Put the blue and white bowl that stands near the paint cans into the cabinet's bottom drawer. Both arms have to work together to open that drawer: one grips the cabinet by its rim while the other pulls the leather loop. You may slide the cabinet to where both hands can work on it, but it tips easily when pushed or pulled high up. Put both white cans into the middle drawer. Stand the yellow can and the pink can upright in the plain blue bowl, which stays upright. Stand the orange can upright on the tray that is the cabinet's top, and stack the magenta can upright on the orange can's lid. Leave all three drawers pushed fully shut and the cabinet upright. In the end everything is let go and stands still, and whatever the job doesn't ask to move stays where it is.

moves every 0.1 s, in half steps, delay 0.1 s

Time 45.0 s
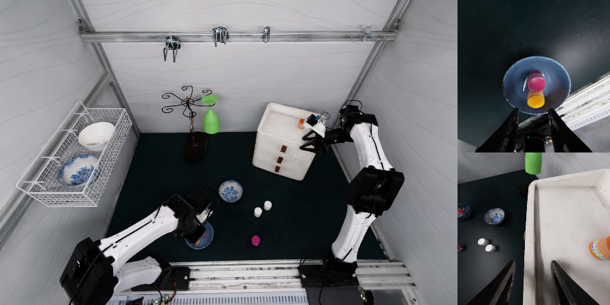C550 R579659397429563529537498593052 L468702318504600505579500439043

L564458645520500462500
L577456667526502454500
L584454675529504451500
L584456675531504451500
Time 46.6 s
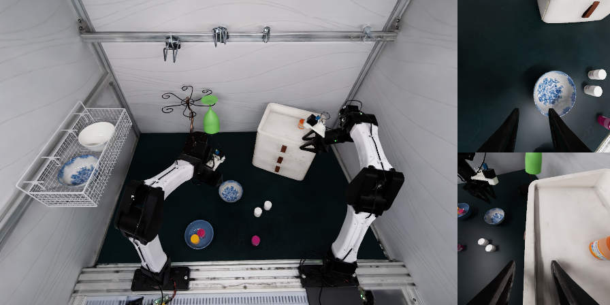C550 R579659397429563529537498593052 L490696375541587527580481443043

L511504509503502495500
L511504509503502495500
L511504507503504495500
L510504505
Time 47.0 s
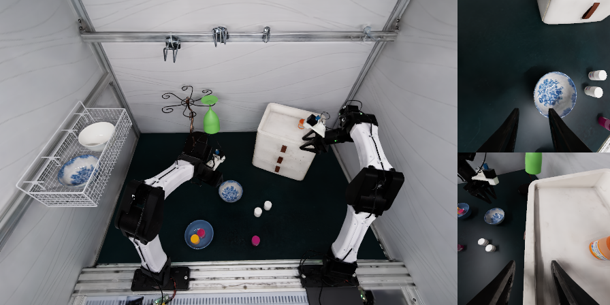C550 R579659397429563529537498593052 L490696376541587528580481443043

L509504501
L504502501
hold
hold
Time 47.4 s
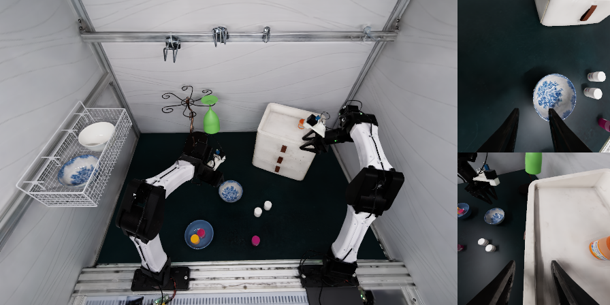C550 R579659397429563529537498593052 L491697376543586528579479442043

hold
hold
hold
L508518500
L518536498
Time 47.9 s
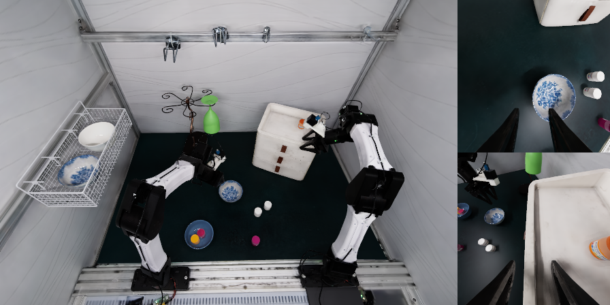C550 R579659397429563529537498593052 L491697376544585528578479441043

L523556501
L525566507501498502500
L520562517
L518554524504494501500
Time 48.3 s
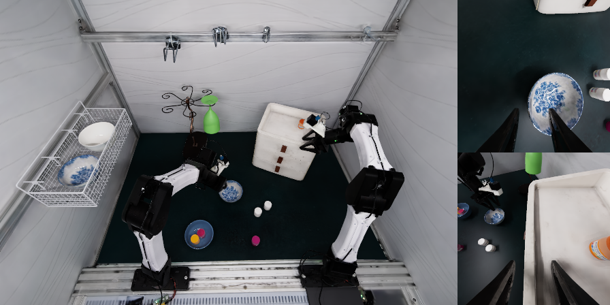C550 R579659397429564529537498593052 L495707375544586525577478440043

L513538523506494500500
L511526522506494500500
L505514517507494502500
L502508514505494503500
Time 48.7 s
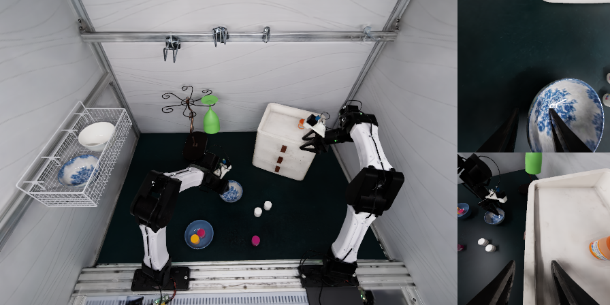C550 R579659397429564529537498593052 L497714376544586525577478440043

L499504511503494503460
L498502507503494501460
L497502505501494502479
L497504505501496504491
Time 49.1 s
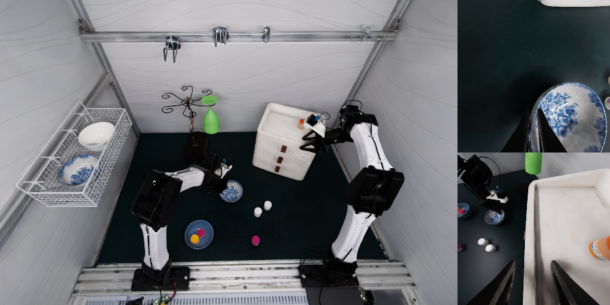C550 R579659397429564529537498593052 L498714377544586527577479440009

L497504505501496504491
L497504505501496504491
L493482504501496502491
L489462504500496500491
L497448497
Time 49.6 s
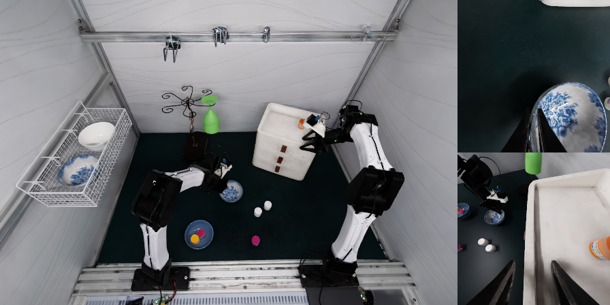C550 R579659397429564529537498593052 L498714377544586527578478441009

L505434490
L536418468504504499491
L571402451505508496491
L602394439508512491491
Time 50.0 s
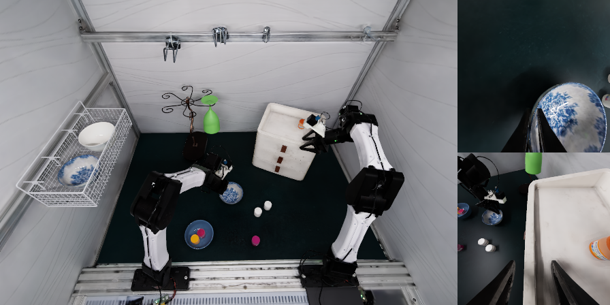C550 R579659397429564529537498593052 L499713373540588524579480442009

L615396433507510489491
L615410431507506489491
L613424431505504490491
L613436431505502490491
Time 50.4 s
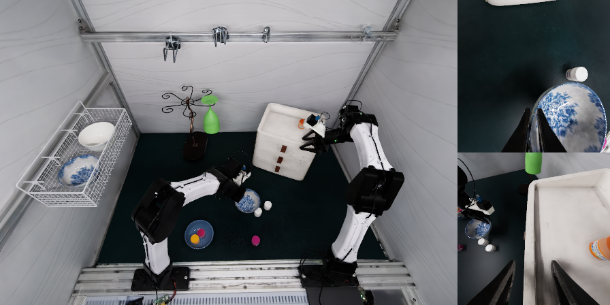C550 R579659397429564529537498593052 L518705359542588521573481434009

L616442435505502490491
L615456439505502490491
L614476442503502491491
L596494453502500493491
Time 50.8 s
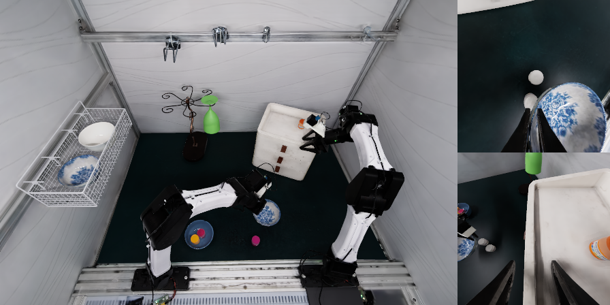C550 R579659397429564529537498593052 L536702345544587520568482429009

L587498464502498493491
L565496488503496491491
L551492503506496486491
L534498515506496486491
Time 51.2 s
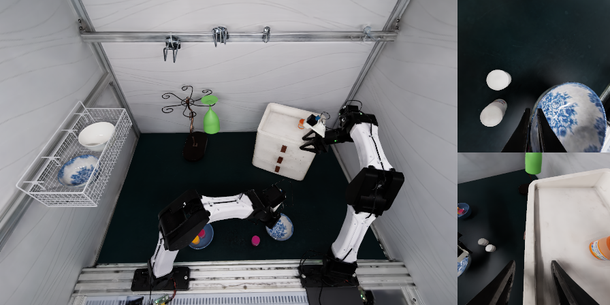C550 R579659397429564529537498593052 L547709335542589517567482427009

L526506521506496486491
L517514516505498488491
L512518511501500491491
L512504511501500491491
